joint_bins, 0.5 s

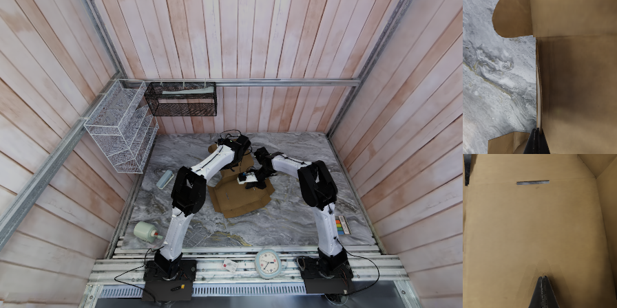R joints 26 129 93 -45 -34 -78, 364 -23 16, -14 56 -81, 96 27 2, 0. L joints -34 129 116 -68 -30 -51, 440 110 110, 39 34 -85, 37 -91 -20, 1. Camera -121 61 878, 64 0 -77, -1 -100 -1

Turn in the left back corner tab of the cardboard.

128 128 128 128 128 129 0 127 127 126 129 127 125 55
